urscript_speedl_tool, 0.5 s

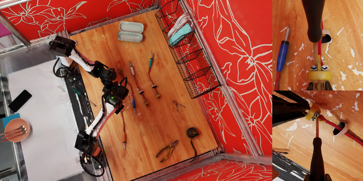R -132 1266 241, -15 98 11, 75 19 -63, 18. L -126 1352 323, 42 64 -65, -90 40 -19, 14. Camera 1400, 1 97 26, 100 -1 0

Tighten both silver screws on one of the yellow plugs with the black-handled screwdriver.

speedl(in_tool([0.000, -0.001, 0.001, 0.00, 0.00, -0.01]), a=5) # right
rq_move(244) # right
speedl(in_tool([0.000, 0.000, 0.000, 0.00, 0.00, 0.00]), a=5) # left
rq_move(255) # left
